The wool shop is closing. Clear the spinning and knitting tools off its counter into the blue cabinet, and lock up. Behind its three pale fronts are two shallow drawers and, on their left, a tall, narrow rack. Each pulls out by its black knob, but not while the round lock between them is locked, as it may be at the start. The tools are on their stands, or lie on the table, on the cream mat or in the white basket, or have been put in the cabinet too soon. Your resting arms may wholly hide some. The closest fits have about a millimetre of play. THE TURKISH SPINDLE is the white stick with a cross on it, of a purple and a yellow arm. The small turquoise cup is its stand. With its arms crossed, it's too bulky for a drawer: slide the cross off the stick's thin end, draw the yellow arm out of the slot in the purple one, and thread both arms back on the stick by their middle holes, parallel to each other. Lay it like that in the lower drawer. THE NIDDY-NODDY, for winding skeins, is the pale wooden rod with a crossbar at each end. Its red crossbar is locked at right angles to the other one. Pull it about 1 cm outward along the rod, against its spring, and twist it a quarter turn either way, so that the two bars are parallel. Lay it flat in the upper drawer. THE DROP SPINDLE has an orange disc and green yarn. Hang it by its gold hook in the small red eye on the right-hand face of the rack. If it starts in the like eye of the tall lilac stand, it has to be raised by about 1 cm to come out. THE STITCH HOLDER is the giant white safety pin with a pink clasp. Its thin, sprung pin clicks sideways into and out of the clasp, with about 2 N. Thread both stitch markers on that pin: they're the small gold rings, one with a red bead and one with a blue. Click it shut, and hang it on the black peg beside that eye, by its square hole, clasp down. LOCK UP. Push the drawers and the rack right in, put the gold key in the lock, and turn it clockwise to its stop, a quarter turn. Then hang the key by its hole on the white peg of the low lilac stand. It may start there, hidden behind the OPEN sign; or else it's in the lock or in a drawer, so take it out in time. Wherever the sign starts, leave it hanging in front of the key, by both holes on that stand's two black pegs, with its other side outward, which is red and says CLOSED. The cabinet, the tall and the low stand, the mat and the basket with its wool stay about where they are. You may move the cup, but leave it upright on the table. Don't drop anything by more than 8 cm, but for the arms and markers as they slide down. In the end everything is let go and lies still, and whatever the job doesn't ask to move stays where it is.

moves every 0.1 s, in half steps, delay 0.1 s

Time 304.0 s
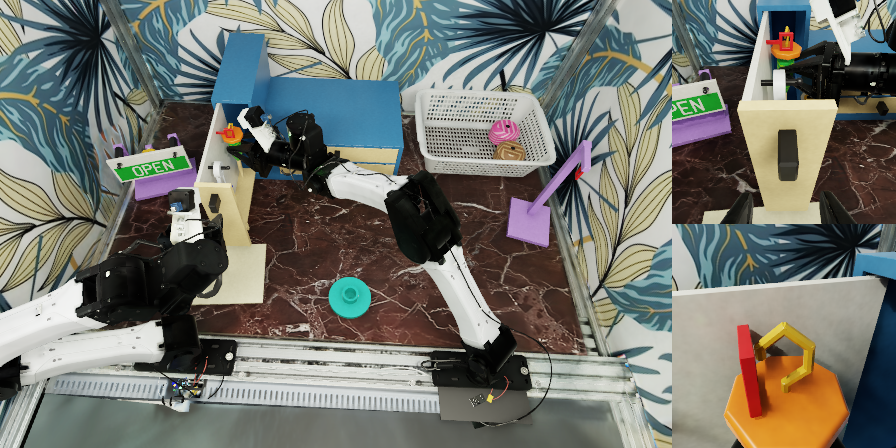C559 R450664398405511531531497595026 L445649346499533595600499501037

R506514501494502493490
R506514501493500495490
R504514500495500496490
R504514502
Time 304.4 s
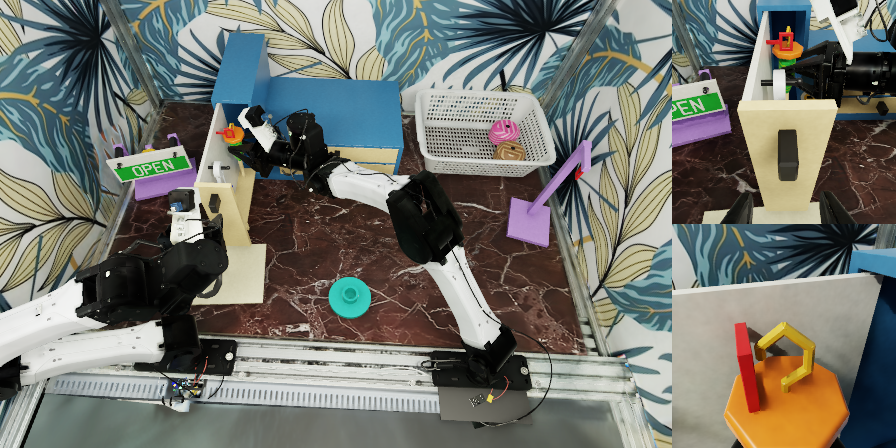C559 R451664398406513532532498595026 L445649346499533595600499501037

R502512501
R500512500
R499512497
R498512499
R500512500
R500512500
R500512500
R499510497
R500510500
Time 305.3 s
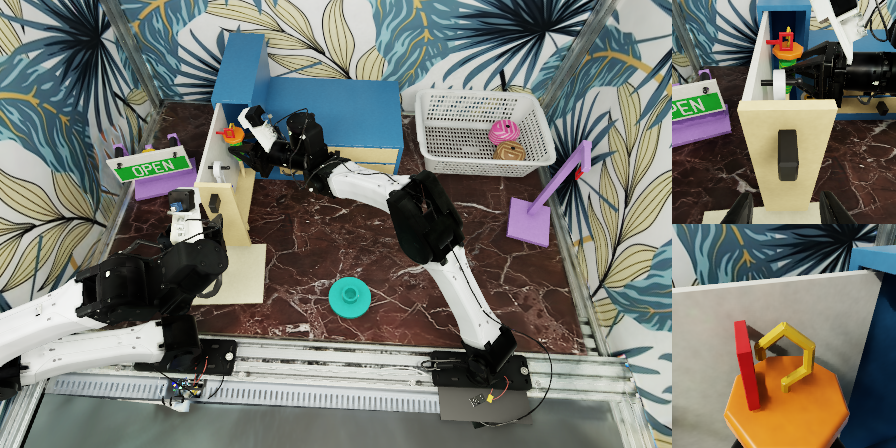C559 R451664398406514532532498595026 L445649346499533595600499501037

R500508500
R500508500
R498508499
R498506499
R498508499
R500506500
R500506500
R500506500
R498506499
R500506500
R500506500
R500506500
R500506500
R499506497
R499504497
R498502495
R498500495
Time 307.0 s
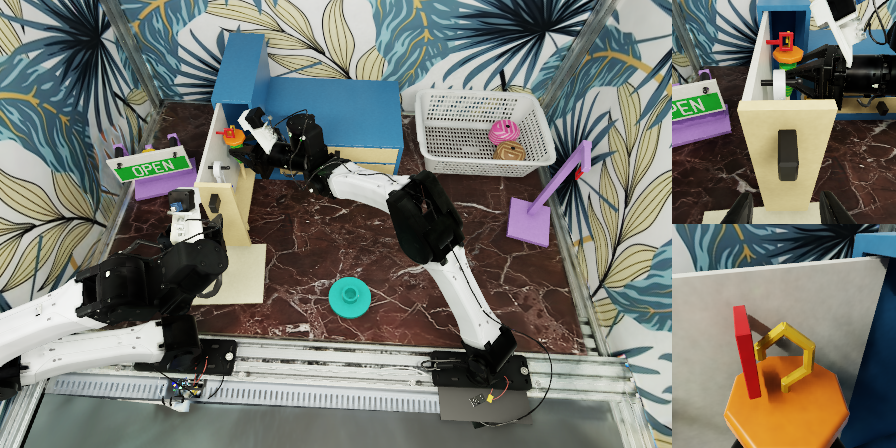C559 R451666398406515531531499595026 L445649346499533595600499501037

R499498493
R497494492
R496490489
R495492487
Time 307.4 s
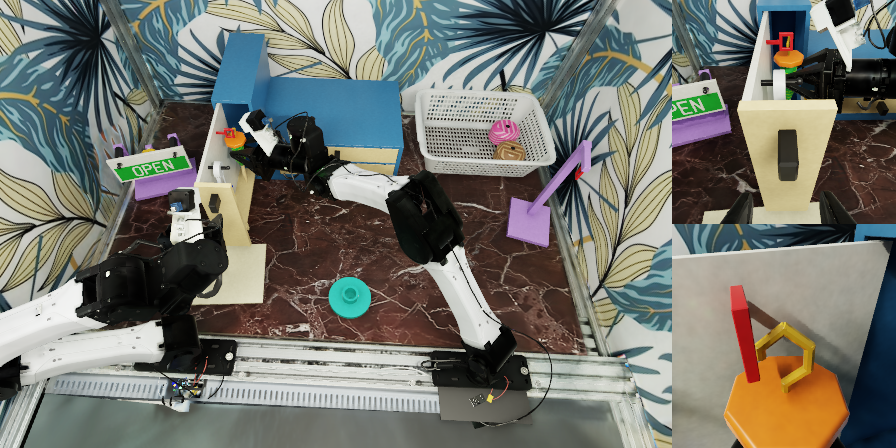C559 R452667397406515532532500595026 L445649346499533595600499501037

R493494486
R491486485
R490476487505500502490
R493474490505500502490
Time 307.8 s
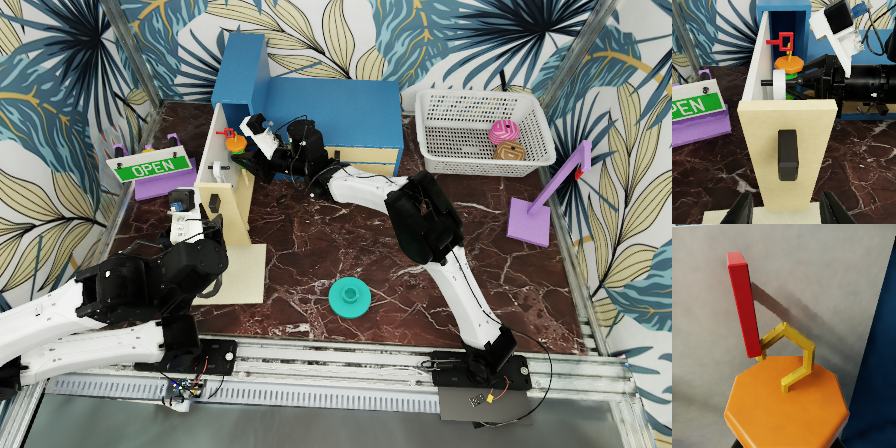C559 R452670397407517531532501595026 L445649346499533595600499501037

R495474491505500502490
R495472491505500504490
R495474491505500504490
R496474494505500504490
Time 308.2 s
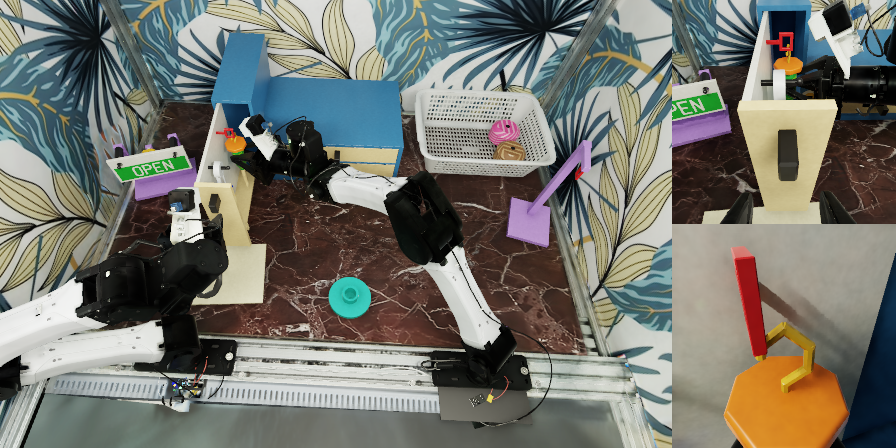C559 R452670396407517532533501595026 L445649346499533595600499501037

R496474494505498504490
R496474494505498504490
R496474494505498504490
R496474494505498504490
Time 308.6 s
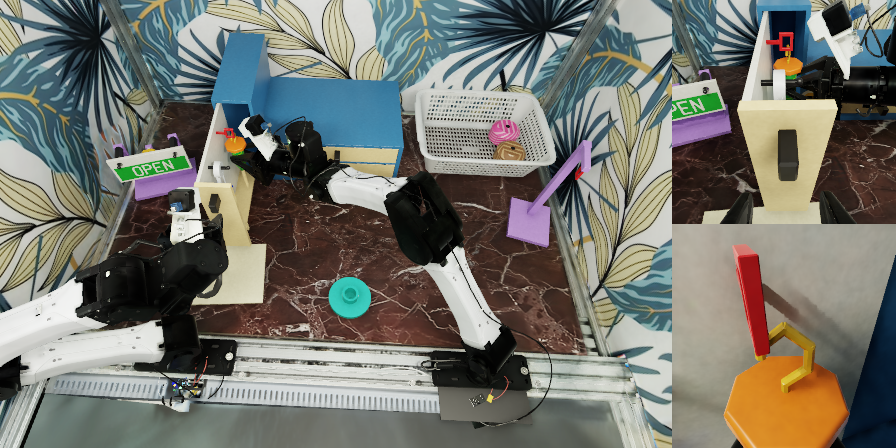C559 R452670396407518533533501594026 L445649346499533595600499501037

R496474494507498505490
R495476496507498505490
R495474496507498505490
R495476496507498505490
R495476496507498505490
R495476496507498505490
R497476497507498505490
R497476497507498505490
R497478497507498505490
R497478497507498505490
R497478497507498505490
R497478497505498504490
R497478497505498504490
R497478497505498504490
R497480497505498504490
R497480497505498504490
R497480497505498504490
R497480497505498504490
R497480497505498504490
R497480497505498504490
R497480497505498504490
R497482497505498504490
R497482497505498504490
R497482497505498504490
R497482497505498504490
R497482497505498504490
R497482497505498504490
R498482499505498504490
R497482497505498504490
R498482499505498504490
R498484499
R499486502
R501490507503498503490
R503494512501500503490
R504498515
R506500520500500500490
R506500520
R506502522
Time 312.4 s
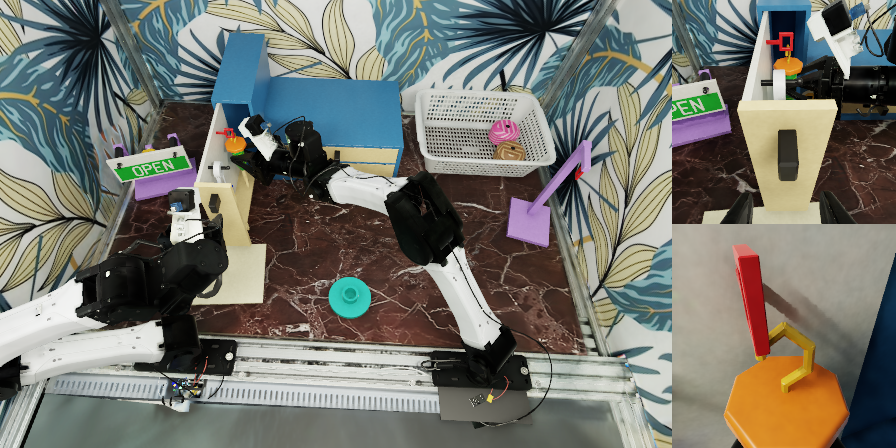C559 R452670396407519533533500594026 L445649346499533595600499501037

R506500522
R506498522
R504492521
R504488521500500504490
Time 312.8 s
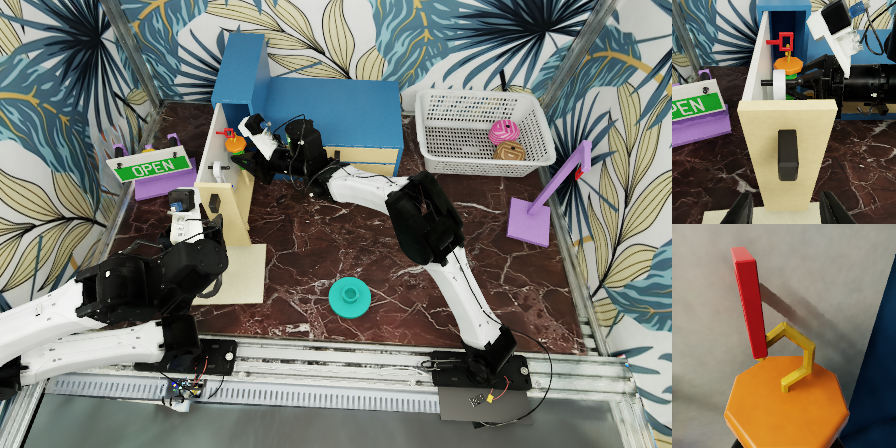C559 R452670397407519532533500594026 L445649346499533595600499501037

R503484519501500507490
R503480519503498508490
R502478516503498508490
R501476513503498508490
R501476513503498508490
R500476511503498508490
R500478511503498508490
R500478511503498508490
R500478511503498508490
R500478511503498508490
R500478511503498508490
R500478511503498508490
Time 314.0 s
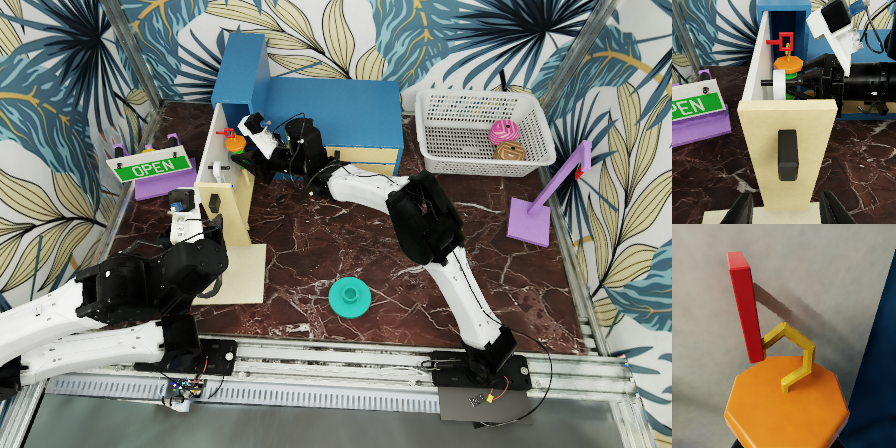C559 R452670397407520532533500595026 L445649346499533595600499501037

R500478511505498509490
R499482508505498509490
R502522505
R502522505
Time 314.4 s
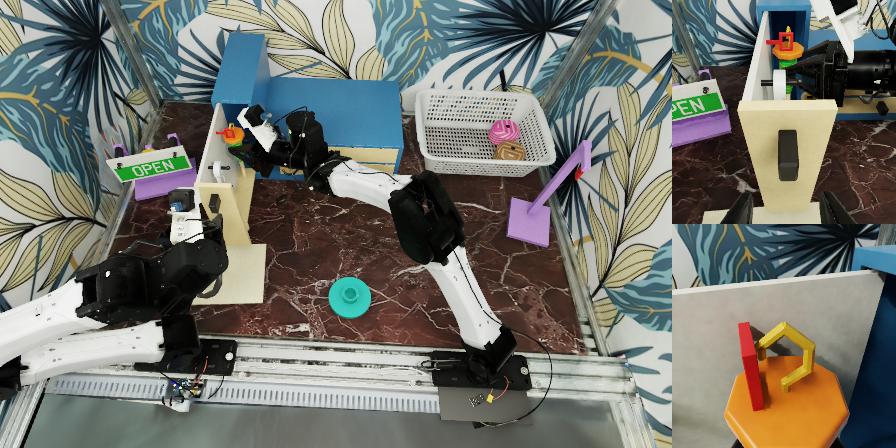C559 R452664398406515531531499595026 L445649346499533595600499501037

R502520505
R502520505
R502520505
R502520505
R502518505
R502518505
R502518505
R502518505
R502518505
R502520505498504499490
R502522505
R502522505495504496490
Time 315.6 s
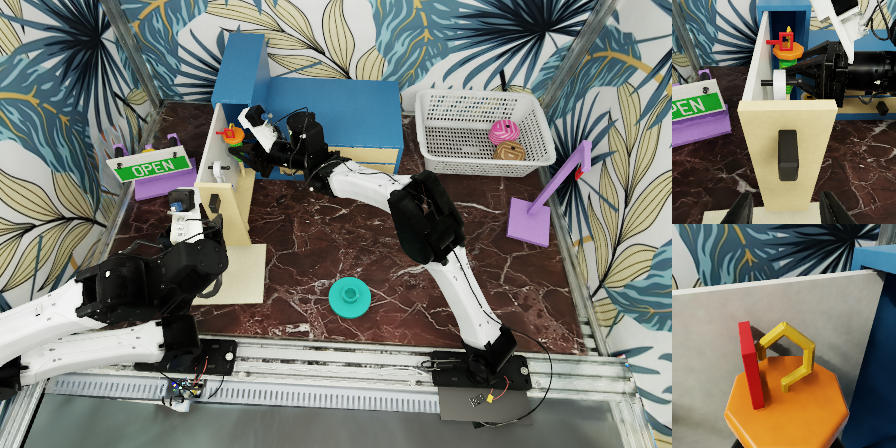C559 R451664397406514531531500595026 L445649346499533595600499501037

R501524507496504494490
R503526508496504494490
R503526508494504493490
R503526508494504493490
R503526508494504493490
R502526505494504493490
R501526507494504493490
R501526507496504494490
R503526508496504494490
R502524505496504494490
R502524505496504494490
R502524505496504494490
R502524505496504494490
R502524505496504494490
R502524505496504494490
R502522505496504494490
R502522505496504494490
R502522505496504494490
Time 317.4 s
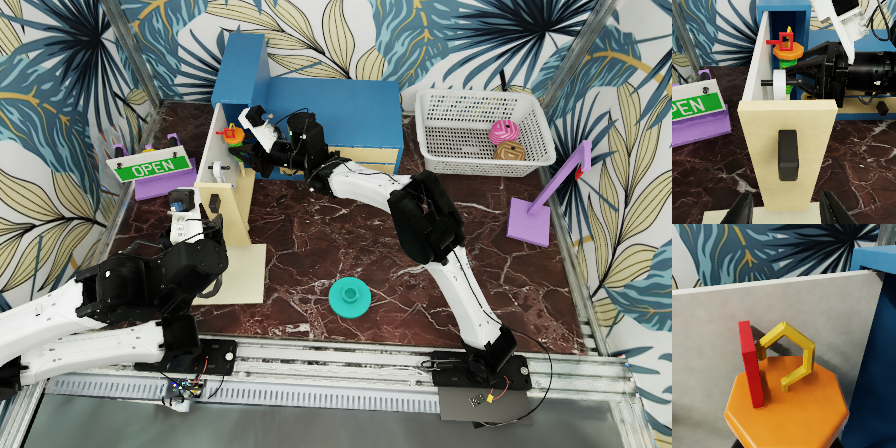C559 R452664398406514531531499595026 L445649346499533595600499501037

R502522505496504494490
R502522505493502495490
R503522503493502495490
R501522503493502495490
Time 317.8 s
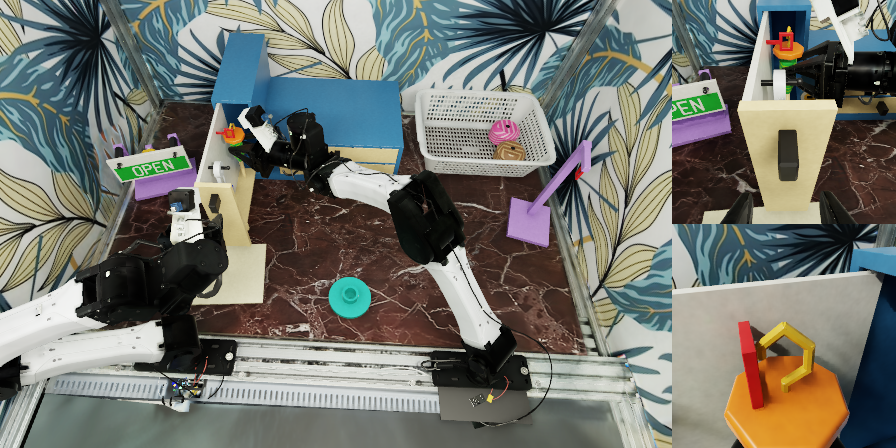C559 R451664398406514532532498595026 L445649346499533595600499501037

R503520503493502495490
R501520503493502495490
R502520501493502495490
R502520501493500495490
R502518501495500496490
R502514501
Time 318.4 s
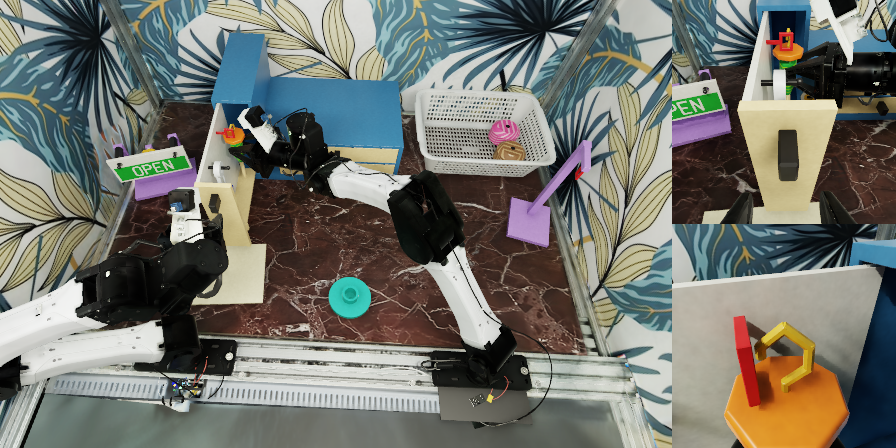C559 R452666398406516532532499595026 L445649346499533595600499501037

R502508501
hold
hold
hold
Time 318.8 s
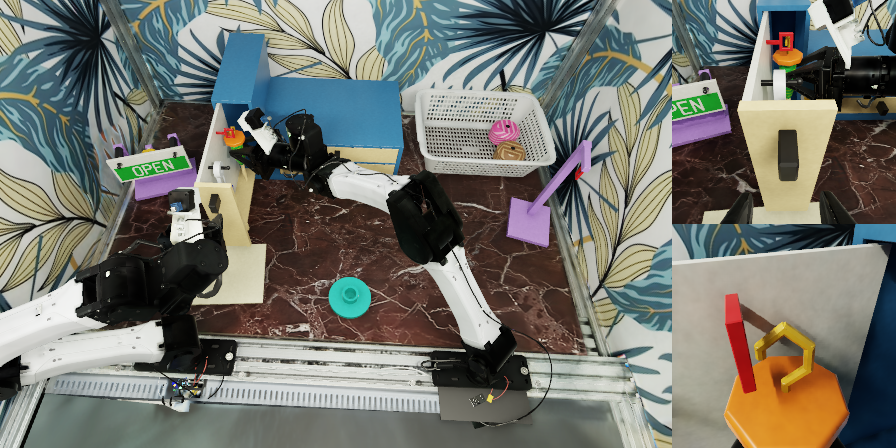C559 R452667398407517532532500595026 L445649346499533595600499501037

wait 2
R502496501
R502496501
R501494503
R501492503503502503490
R501490503
R501488503
R501488503
R501488503505500504490
R501488503
R499488502
R500490500
R501490503
R502492501
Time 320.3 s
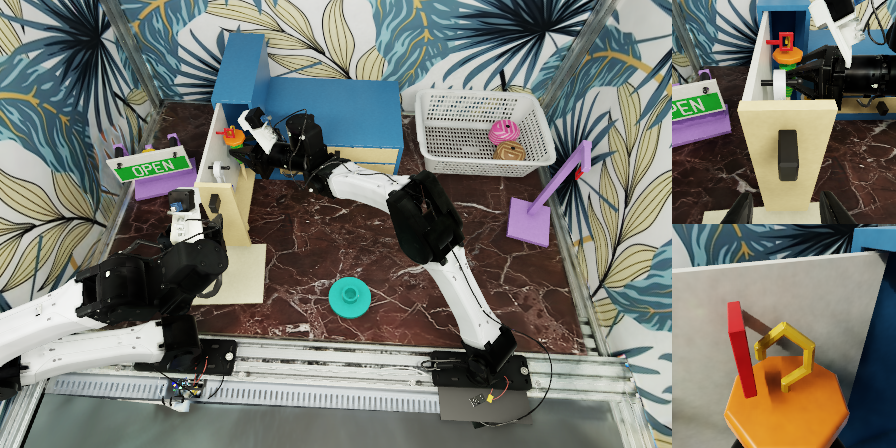C559 R451666398406515532532499595026 L445649346499533595600499501037

R502494501
hold
hold
hold
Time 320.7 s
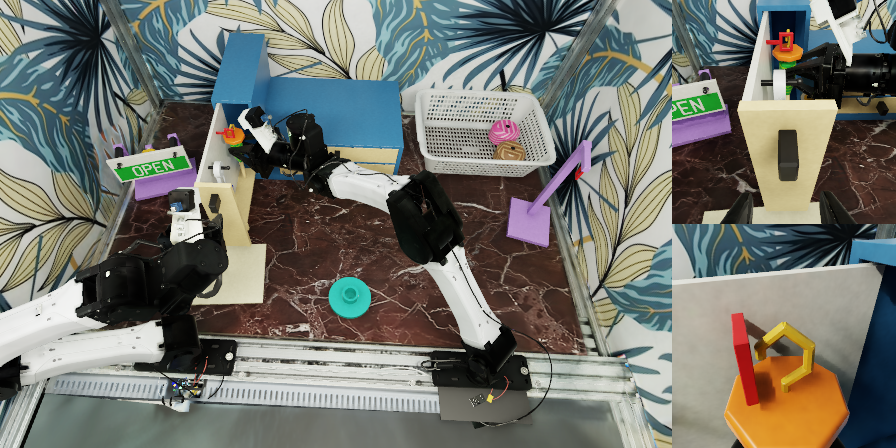C559 R451665398406514532532498595026 L445649346499533595600499501037

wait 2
R499502497
R499502497
R500502496498498499490
R499504493498496499490
R498504490498494499490
R497504488496492498490
R498504486496492498490
R498506484496490498490
R498508484495490498490
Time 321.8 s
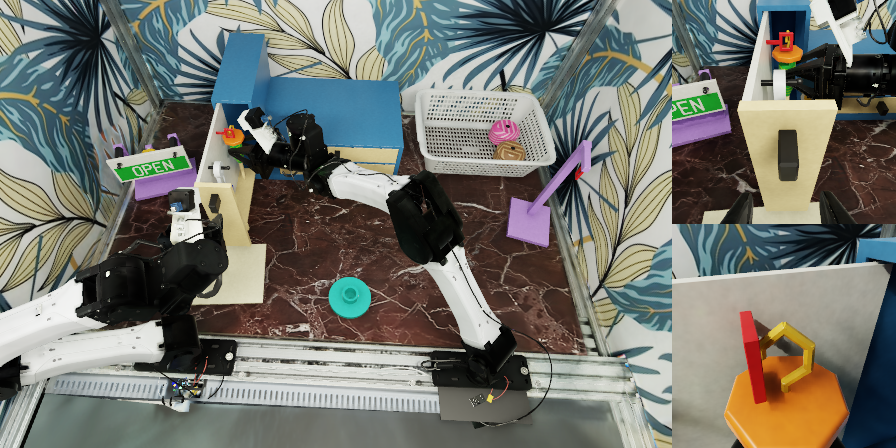C559 R451665397406514530530499595026 L445649346499533595600499501037

R498506486495490498490
R498506486495492498490
R497506488495494498490
R498506490496494498490
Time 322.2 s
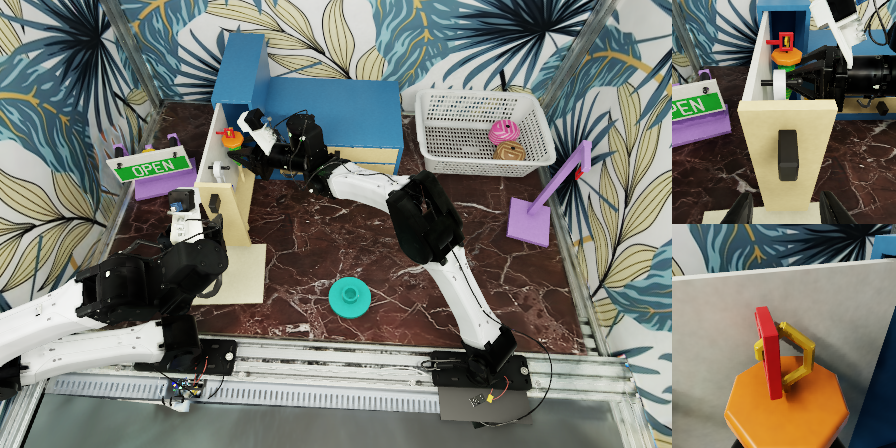C559 R451666396405514527527499596026 L445649346499533595600499501037

R500506491496496498490
R499506493496496498490
R498504490496496498490
R500502496
hold
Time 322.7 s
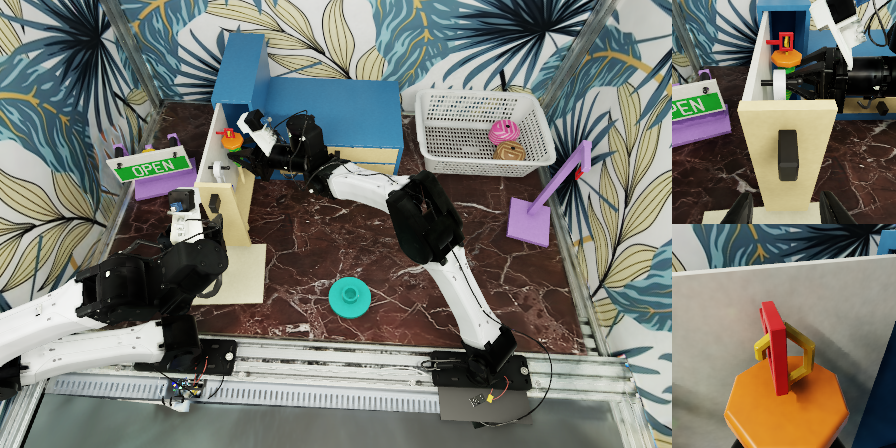C559 R451666395404515526526500597026 L445649346499533595600499501037

hold
hold
hold
hold
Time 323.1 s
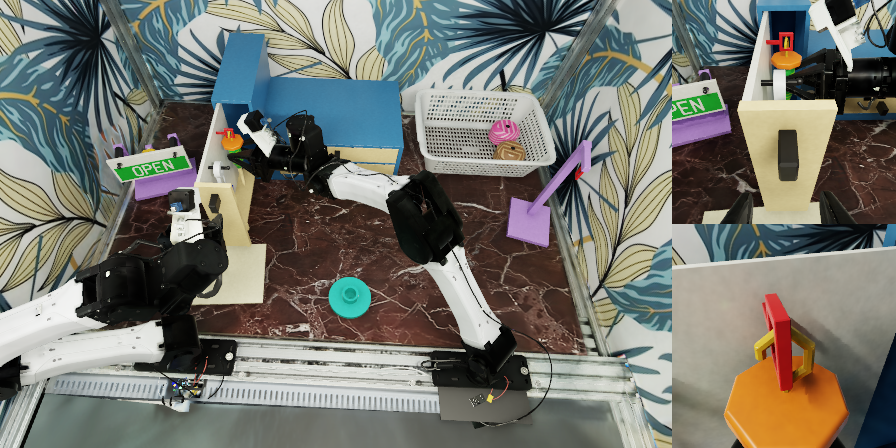C559 R451667395404516525525501597026 L445649346499533595600499501037

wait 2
R500496500
R500498500500500500490
R501502498499500497490
R501504498497498497490
R500506496
R500504496497498497490
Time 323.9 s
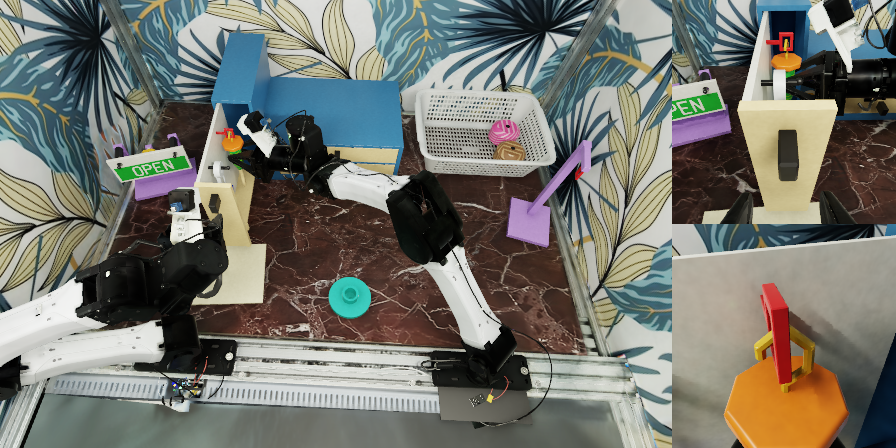C559 R451668394405517524525502597026 L445649346499533595600499501037

R500502496
R499502497
hold
hold
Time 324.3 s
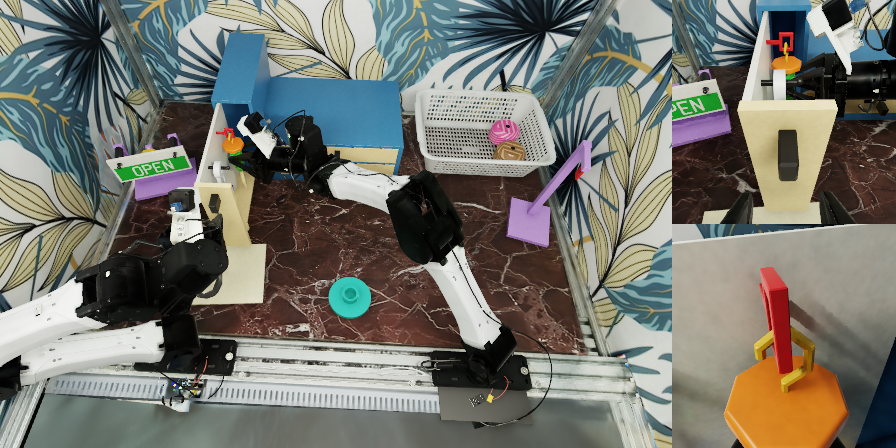C559 R451669394405519524525503597026 L445649346499533595600499501037

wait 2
R501498498500498500515
R500496500500498500515
R505494498500500500514
R511490496
R525488493
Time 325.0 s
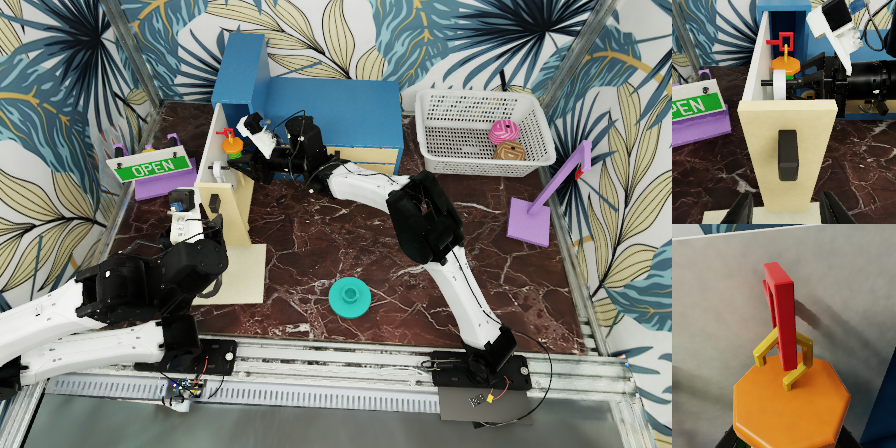C559 R451669394405519523524504597039 L445649346499533595600499501037

R537486490
R534474491
R532462497508500506500
R528460497509500508500
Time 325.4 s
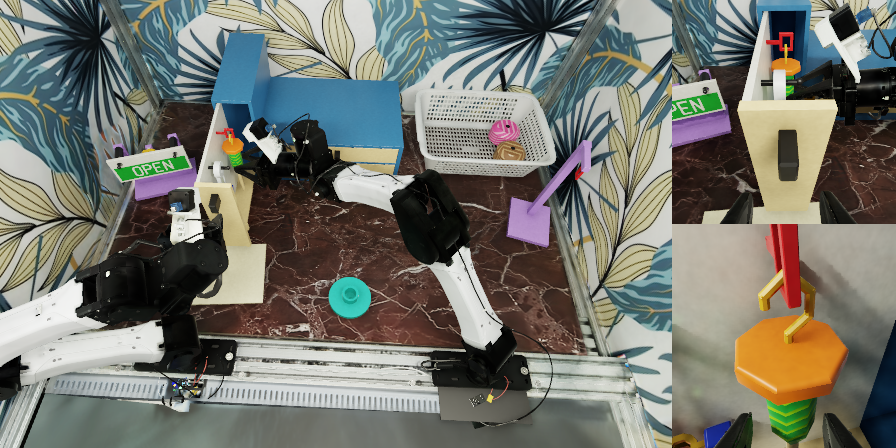C559 R455671392405522523524506597039 L445649346499533595600499501037

R526466496508500506500
R524470495507500505500
R521470498507500505500
R523470497508500506500
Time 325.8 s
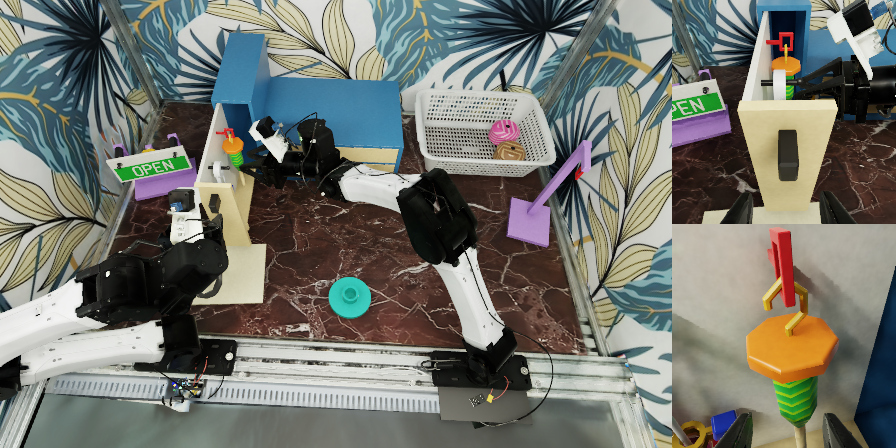C559 R458670391405522522524506597039 L445649346499533595600499501037

R523470497508500506500
R519472497508500506500
R513470499508500506500
R509470500508500506500
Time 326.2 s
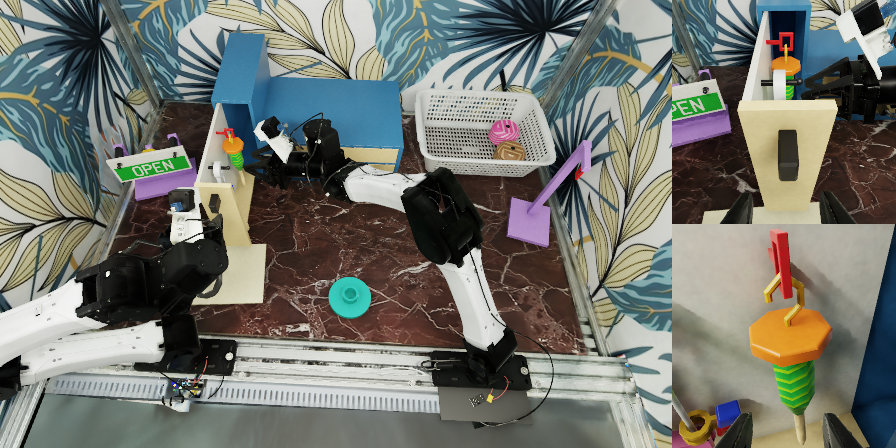C559 R461670391405521523524506597039 L445649346499533595600499501037

R507474499507500505500
R507474499507500503500
R507476499507500503500
R506476501507500503500
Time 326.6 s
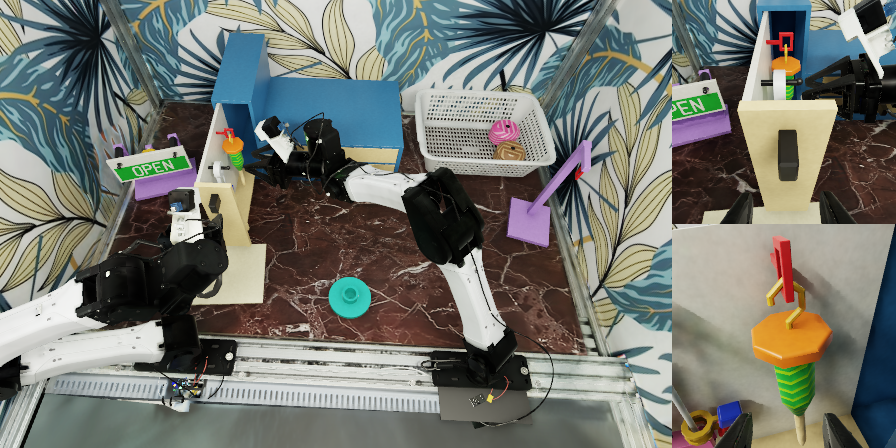C559 R461669391405521522524505597039 L445649346499533595600499501037

R504484500505500502500
R502496501
R500504500
R500506500
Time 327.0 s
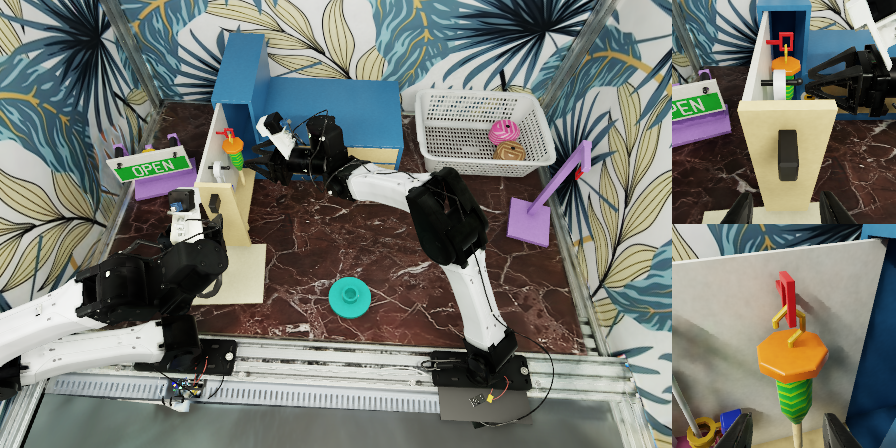C559 R461666391404518523524503597039 L445649346499533595600499501037

R500506500
R500506500
R500506500
R500506500
R500506500
R500506500
R500506500
R512500497502502501500 L516498507500506491500
R526496492503504503500 L532494512500510480500
R551490483503506503500 L532500527501512483500
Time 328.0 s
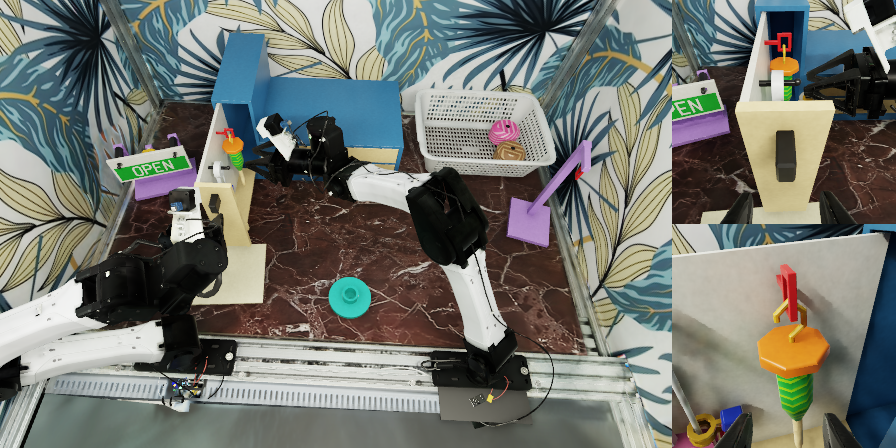C559 R463669390405520523524504597039 L446648346501533595600496500037

R570472480508510506500 L524506539501510492500
R559458485510508507500 L521506536503510497500
R561454485512510507500 L525502537504514500500
R565466482510510507500 L524498539506514501500
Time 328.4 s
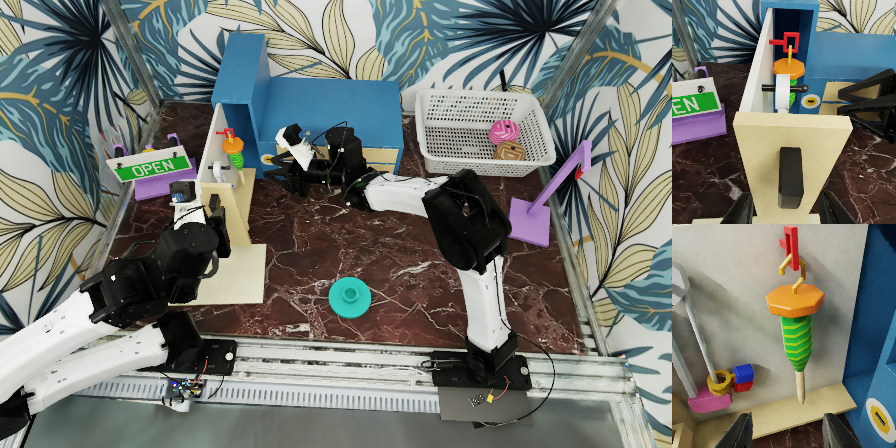C559 R474667386406520526528504596039 L446651351501533594600494501037

R573484478507512503500 L515502546505510502500
R579484480505512502500 L518498549505510502500
R578480482507512503500 L524494550504514500500
R576478481507512503500 L527488549505514498500
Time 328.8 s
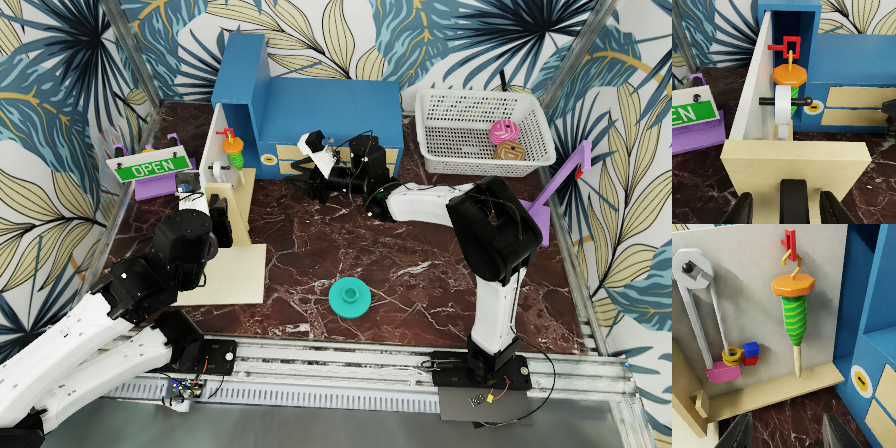C559 R487668381407522531533504594039 L445652358498533594600497503037

R578480477507512503500 L524488554508512497500
R577482475508510501500 L523488558507510499500
R575484474508510501500 L519486561508510497500
R575484474508508501500 L518486565507510499500
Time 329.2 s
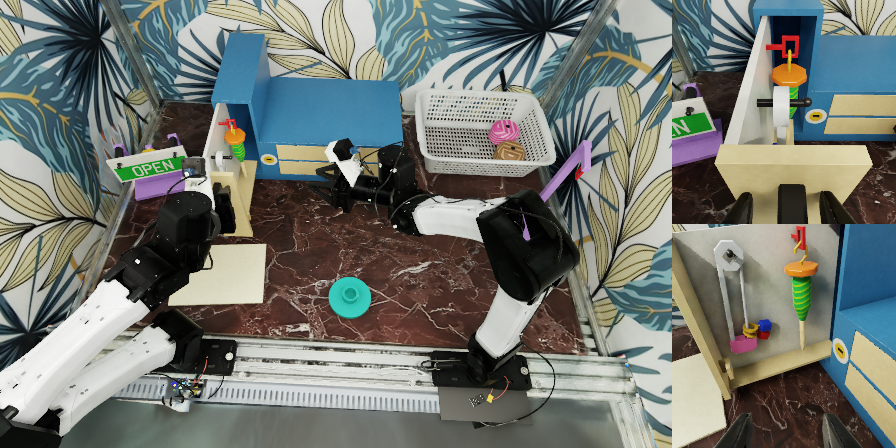C559 R500667376410522537539503592039 L446653366498534594600499502037

R576488472505508502500 L515482566510508498500
R573492473504506502500 L515476566511508496500
R574492471504506502500 L514468567513508495500
R575494469504506500500 L512460571513506495500
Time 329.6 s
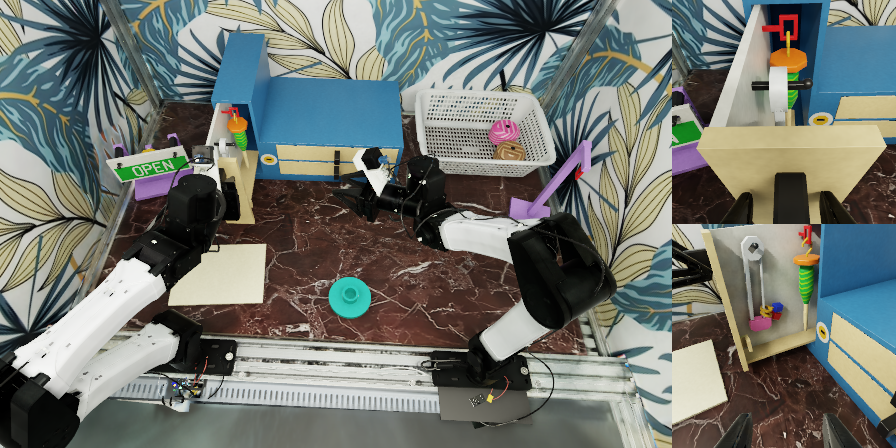C559 R514666372412521543544502590039 L446656375498537593600501502037

R573498469503506499500 L512456571515506496500
R574500471503508499500 L513458575515506496500
R576504472501508498500 L510460581515506496500
R558508477499506497500 L509460569513504495500
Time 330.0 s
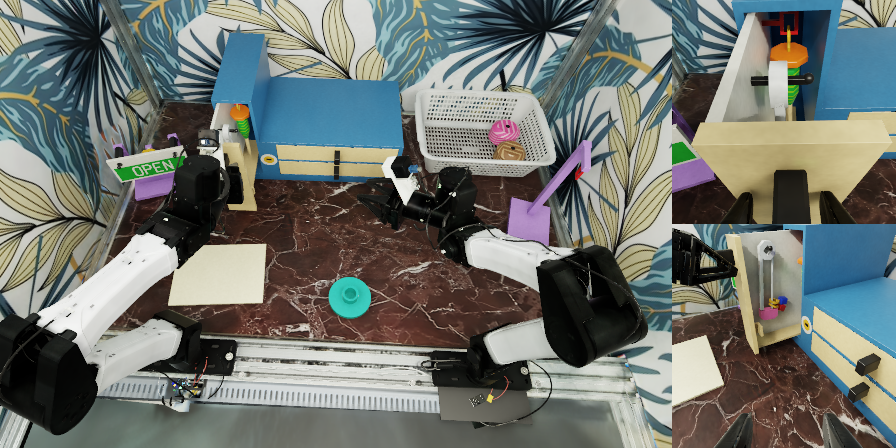C559 R527664367415519549550499587039 L446657385497538593600502502037

R546506481499504497500 L508462576513504495500
R534508482496502498500 L508462582513504495500
R523514488 L507464593512504497500
R510512491 L507464593512504497500
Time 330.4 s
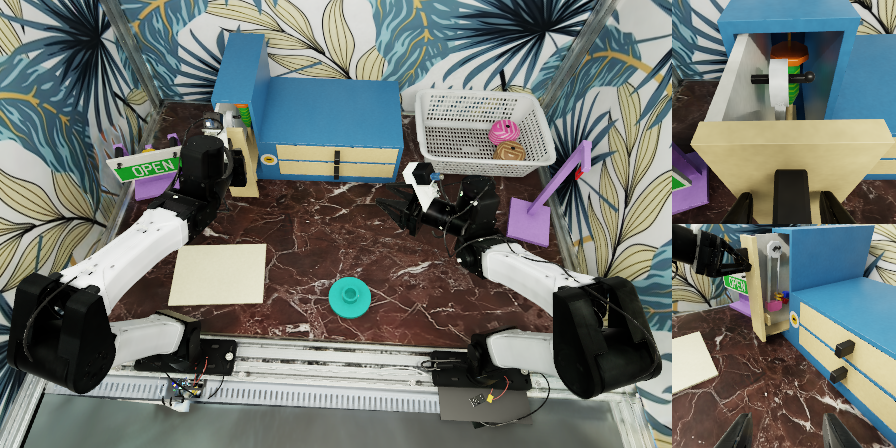C559 R534663365417518553553497585039 L446657397497539592600501503037

R500512496495498498500 L508464582514504498500
R499512497 L507464573515504496500
R498510499 L507464564515504496500
R500508500 L507466558513506495500
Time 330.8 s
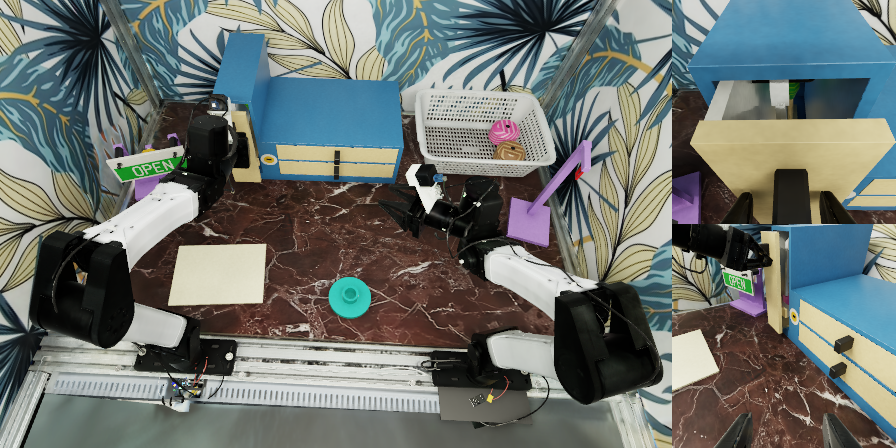C559 R534664364417519552552498585039 L446657407496539592600502503037

R500506500 L505466553512506497500
R500504500 L507466549512506497500
L506466542514504498500
L506466536514504498500
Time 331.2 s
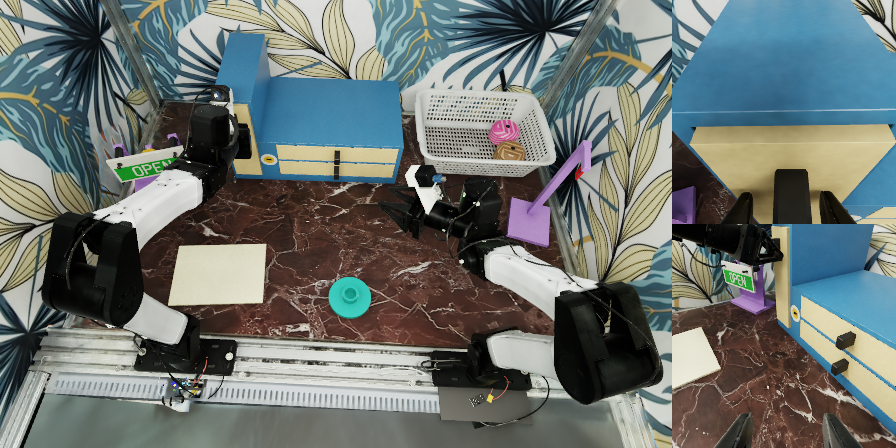C559 R535664364417520551552499585039 L446657412497539592600502503037

L506466527514504498500
L506466520512504497500
L504466506512504497500
L503468493511504496500
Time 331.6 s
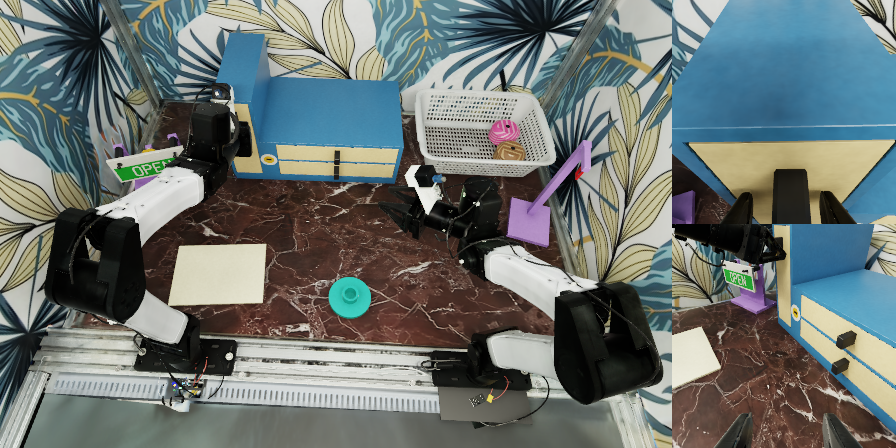C559 R534665364416520551552499585039 L446657413497539592600502503037

L503464477511504496500
L504460467511504496500
L505466465508504497500
L505478469505504498500
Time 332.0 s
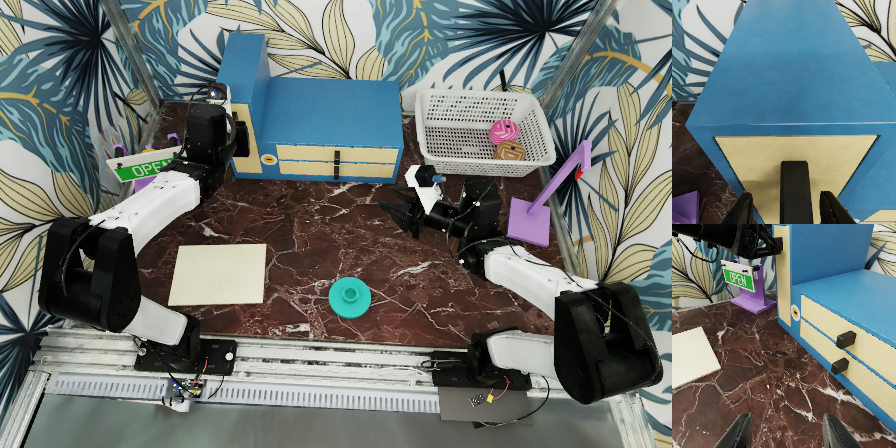C559 R535665364417520551552499585039 L446652409497535594600501502037

L506490476
L505496478
L504490480
L503488479
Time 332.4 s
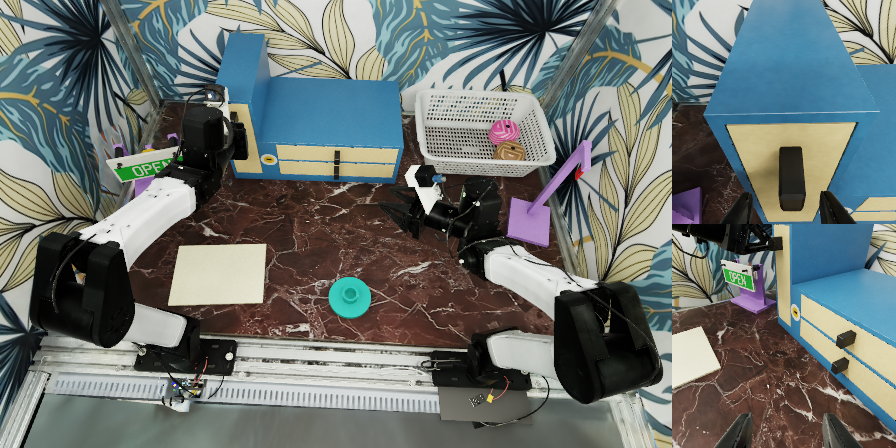C559 R535665364417520551552499585039 L446651406498535594600501501037

L503484479505500498500
L501488483
L501492487
L499494493
